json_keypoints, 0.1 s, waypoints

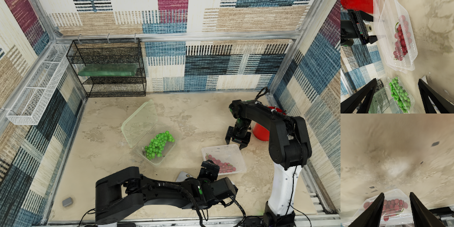R 344 -246 43, -17 5 -98, -44 -90 3, 52. L 198 -85 103, 76 -25 -60, -55 24 -80, 85. Camera -113 65 878, 63 -1 -78, -3 -100 -2
{"right": {"points": [364.2, -252.4, 161.1, 359.4, -214.3, 41.9, 327.8, -278.6, 44.2]}, "left": {"points": [107.1, -55.0, 175.2, 169.7, -72.4, 61.5, 227.2, -98.0, 145.5]}}

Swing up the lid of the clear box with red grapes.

{"right": {"points": [359.5, -248.9, 169.3, 358.7, -210.7, 50.2, 326.7, -274.0, 51.2]}, "left": {"points": [120.4, -74.2, 174.3, 181.7, -93.9, 60.1, 240.3, -118.0, 144.4]}}
